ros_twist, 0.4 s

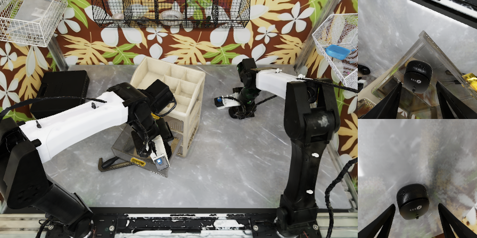R 446 -234 32, 26 1 -97, 96 6 26, 79. L 207 77 136, 3 -22 -98, -34 91 -22, 67. Camera -149 17 761, 60 0 -80, 0 -100 0

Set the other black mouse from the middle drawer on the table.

right_twist: {linear: {x: 0.000, y: 0.000, z: 0.000}, angular: {x: 0.00, y: 0.00, z: 0.00}}
right_gripper: {position: 0.080}
left_twist: {linear: {x: -0.003, y: -0.004, z: -0.026}, angular: {x: 0.00, y: 0.00, z: 0.00}}
left_gripper: {position: 0.068}
